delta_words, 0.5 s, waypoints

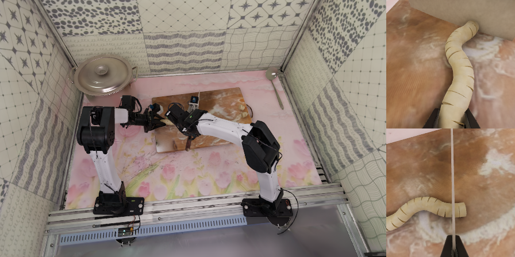R 19 836 531, 12 76 64, 99 -1 -17, 3. L -131 910 574, 85 48 21, 24 -1 -97, 25. Camera 944, 2 86 51, 100 -2 0

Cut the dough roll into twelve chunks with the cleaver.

R right 13 near 3 tipnear 1 ccw 4 close 3 L close 1
